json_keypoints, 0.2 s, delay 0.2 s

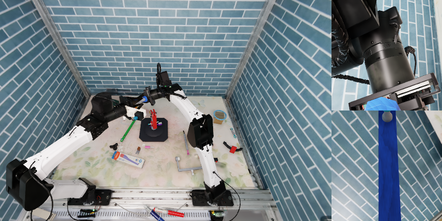R 420 90 285, -10 95 -30, -55 -30 -78, 13. L 348 55 345, 66 -73 -18, -29 -3 -96, 30. Camera -151 -63 861, 65 -1 -76, 0 -100 1
{"right": {"points": [432.9, -23.9, 320.6, 429.5, 95.0, 297.9, 411.2, 84.9, 272.1]}, "left": {"points": [268.8, 142.0, 366.6, 340.8, 53.8, 321.1, 355.4, 55.2, 368.6]}}

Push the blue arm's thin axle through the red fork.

{"right": {"points": [432.9, -23.9, 320.6, 426.2, 93.2, 293.3, 414.5, 86.7, 276.7]}, "left": {"points": [259.0, 151.4, 369.4, 331.3, 63.5, 323.9, 345.6, 64.7, 371.7]}}
